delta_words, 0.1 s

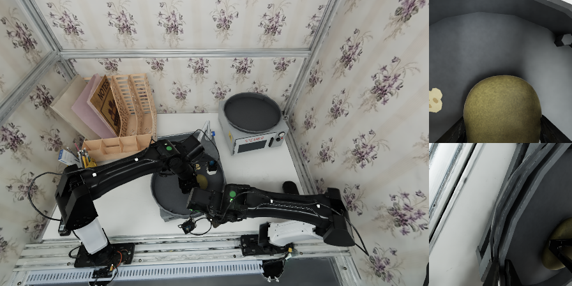R -6 700 255, -24 91 33, -53 -41 74, 5. L -62 705 359, 30 95 7, 23 0 -97, 68. Camera 844, 2 78 62, 100 -2 0

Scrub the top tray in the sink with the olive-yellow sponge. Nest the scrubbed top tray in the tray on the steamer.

R right 0 tipaway 0 close 5 L right 31 down 10 away 2 tipnear 1 ccw 1 tipright 1 close 40
